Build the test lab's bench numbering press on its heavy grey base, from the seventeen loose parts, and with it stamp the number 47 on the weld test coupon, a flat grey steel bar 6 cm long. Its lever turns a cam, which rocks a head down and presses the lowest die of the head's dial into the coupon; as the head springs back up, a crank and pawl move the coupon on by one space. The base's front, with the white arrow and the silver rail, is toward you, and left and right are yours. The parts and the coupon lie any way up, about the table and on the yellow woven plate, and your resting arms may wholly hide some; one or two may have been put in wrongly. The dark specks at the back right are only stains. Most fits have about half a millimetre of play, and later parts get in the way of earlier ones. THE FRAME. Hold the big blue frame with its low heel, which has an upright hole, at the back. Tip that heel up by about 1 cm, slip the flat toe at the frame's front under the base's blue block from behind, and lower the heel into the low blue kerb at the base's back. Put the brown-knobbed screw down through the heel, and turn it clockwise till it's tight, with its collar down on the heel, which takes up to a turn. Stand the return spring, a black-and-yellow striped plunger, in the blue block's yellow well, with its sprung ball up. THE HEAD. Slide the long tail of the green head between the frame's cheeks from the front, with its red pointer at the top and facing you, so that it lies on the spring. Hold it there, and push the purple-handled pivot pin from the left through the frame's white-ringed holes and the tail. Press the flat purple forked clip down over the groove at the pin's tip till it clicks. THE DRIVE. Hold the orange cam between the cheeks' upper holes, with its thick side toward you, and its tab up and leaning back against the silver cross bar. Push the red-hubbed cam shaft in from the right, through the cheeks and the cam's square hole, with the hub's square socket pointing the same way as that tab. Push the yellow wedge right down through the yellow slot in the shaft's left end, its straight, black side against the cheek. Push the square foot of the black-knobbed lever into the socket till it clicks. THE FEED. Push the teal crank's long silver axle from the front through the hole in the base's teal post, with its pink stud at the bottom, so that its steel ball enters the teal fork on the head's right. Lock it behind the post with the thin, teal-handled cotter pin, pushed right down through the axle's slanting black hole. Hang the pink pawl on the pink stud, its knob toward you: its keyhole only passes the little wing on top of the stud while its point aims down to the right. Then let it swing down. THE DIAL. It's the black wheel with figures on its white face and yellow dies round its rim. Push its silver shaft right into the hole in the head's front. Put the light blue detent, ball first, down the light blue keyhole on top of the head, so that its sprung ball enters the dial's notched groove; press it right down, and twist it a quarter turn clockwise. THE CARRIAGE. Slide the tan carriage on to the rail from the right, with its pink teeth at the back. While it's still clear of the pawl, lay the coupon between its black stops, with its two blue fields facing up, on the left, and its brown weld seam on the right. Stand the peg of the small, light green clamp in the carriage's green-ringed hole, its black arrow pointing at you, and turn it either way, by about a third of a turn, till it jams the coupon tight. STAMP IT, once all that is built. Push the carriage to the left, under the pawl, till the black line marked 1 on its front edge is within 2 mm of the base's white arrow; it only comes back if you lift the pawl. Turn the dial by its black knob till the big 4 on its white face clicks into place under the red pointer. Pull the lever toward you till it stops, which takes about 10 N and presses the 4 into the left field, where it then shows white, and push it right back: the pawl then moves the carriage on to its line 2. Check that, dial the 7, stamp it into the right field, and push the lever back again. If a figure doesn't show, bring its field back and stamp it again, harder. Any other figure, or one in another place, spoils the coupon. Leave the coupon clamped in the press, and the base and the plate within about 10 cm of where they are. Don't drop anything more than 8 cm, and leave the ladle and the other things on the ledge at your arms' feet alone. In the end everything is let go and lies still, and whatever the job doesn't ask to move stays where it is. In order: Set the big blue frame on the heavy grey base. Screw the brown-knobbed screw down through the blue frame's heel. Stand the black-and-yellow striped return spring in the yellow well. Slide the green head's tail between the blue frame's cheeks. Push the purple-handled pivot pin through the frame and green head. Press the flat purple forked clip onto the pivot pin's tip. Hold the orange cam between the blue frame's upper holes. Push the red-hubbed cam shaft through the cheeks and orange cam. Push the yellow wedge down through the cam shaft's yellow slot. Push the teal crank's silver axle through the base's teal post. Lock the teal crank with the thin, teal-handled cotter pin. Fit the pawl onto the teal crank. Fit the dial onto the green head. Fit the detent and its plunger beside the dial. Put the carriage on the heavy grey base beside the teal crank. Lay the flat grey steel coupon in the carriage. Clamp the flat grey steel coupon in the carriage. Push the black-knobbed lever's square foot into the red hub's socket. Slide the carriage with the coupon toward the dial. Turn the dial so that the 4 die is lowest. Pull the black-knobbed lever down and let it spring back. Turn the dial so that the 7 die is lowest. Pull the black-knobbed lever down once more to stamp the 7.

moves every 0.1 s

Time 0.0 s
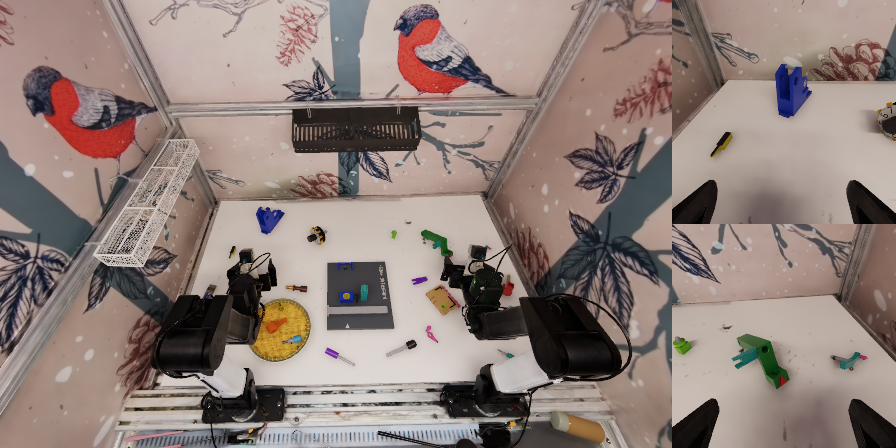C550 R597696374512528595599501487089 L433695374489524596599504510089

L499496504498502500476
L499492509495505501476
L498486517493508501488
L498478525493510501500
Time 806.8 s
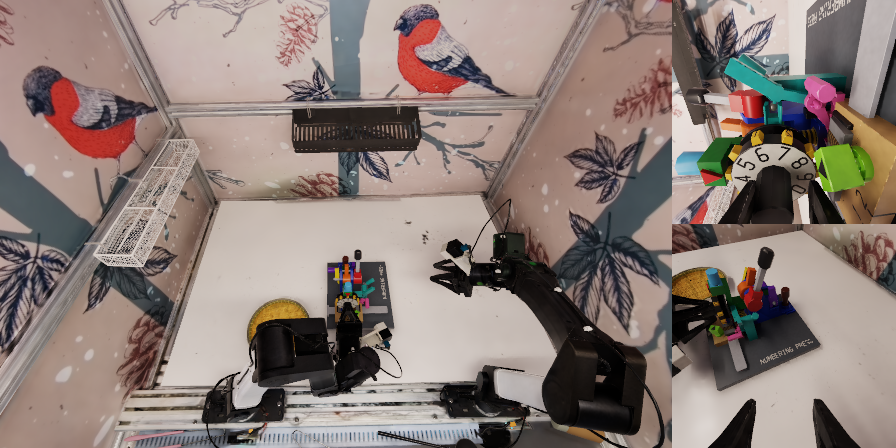C550 R564677353422551536543501590037 L505701338501511599497599489036

L502495501
L502495501
L501496500
L500498500
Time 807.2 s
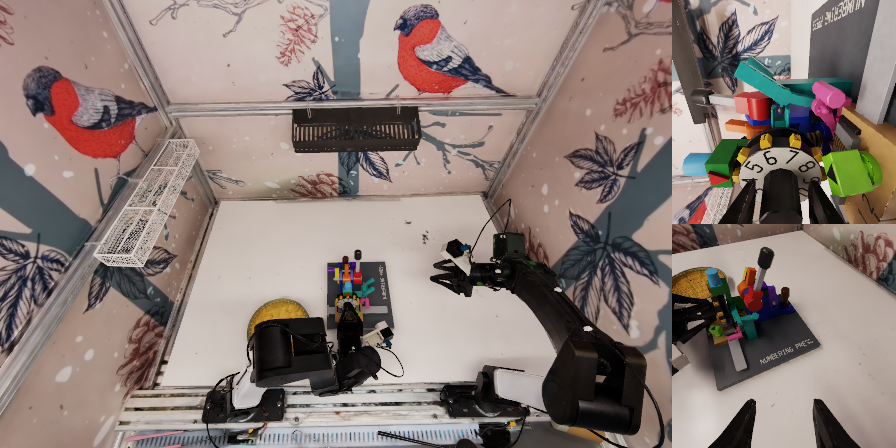C550 R564677353422551536543501590037 L505700338501511599499599489036

hold
hold
L499500500501500501495
L499500500501500500495
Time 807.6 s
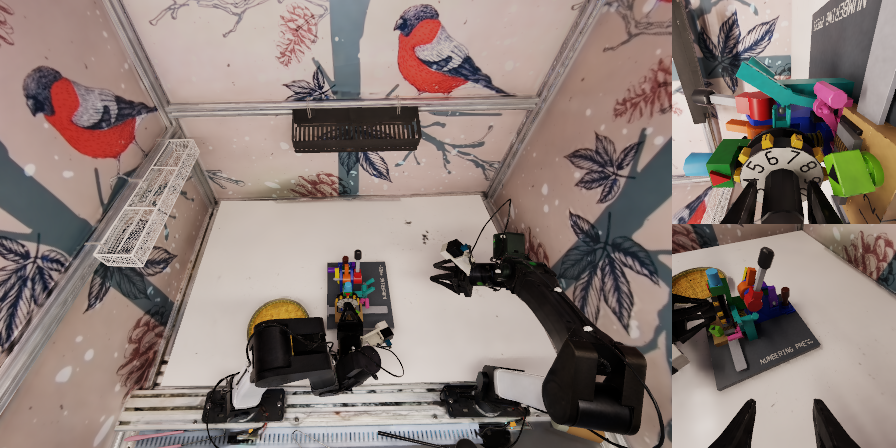C550 R564677353422551536543501590037 L505700338501510599499599490033

L499500500501500500490
L498502500500500501490
L498503500500500502490
L498503500500500502490
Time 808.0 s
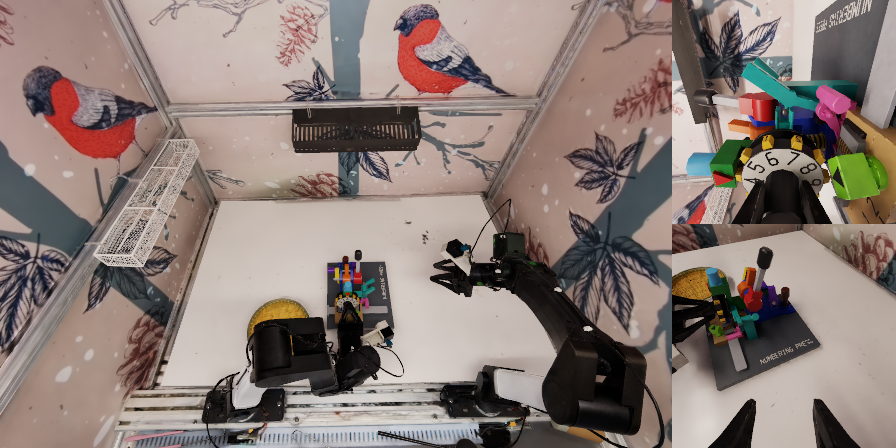C550 R564677353422551536543501590037 L506699338502510599500600490024

L498503500500500501495
L498503500500500501495
L498503500500499501495
L498502500500499501505
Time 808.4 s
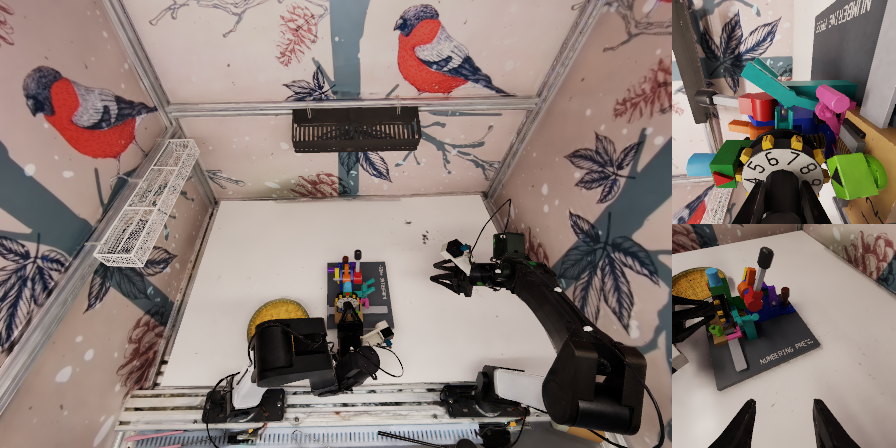C550 R564677353422551536543501590037 L506699338502510600500600490024

L498502500
L498502500
L498502500
L499502500
L499502500
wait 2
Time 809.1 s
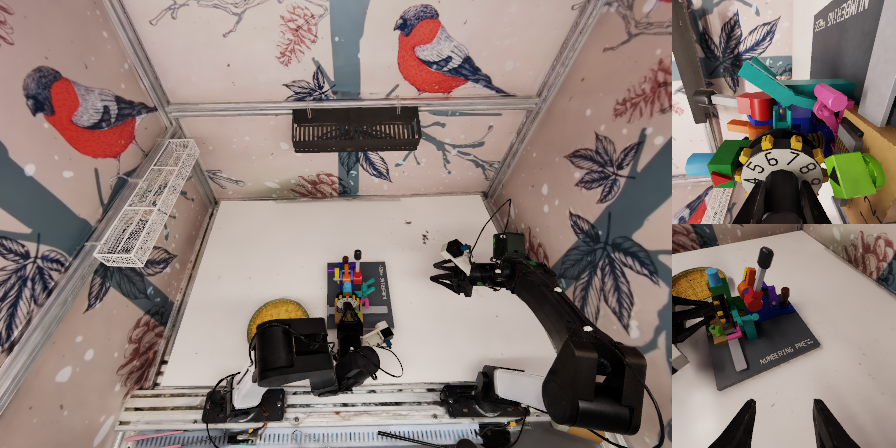C550 R564677353422551536543501590037 L505700338501510600500600490024

hold
L499504500
L499507500
L500506500
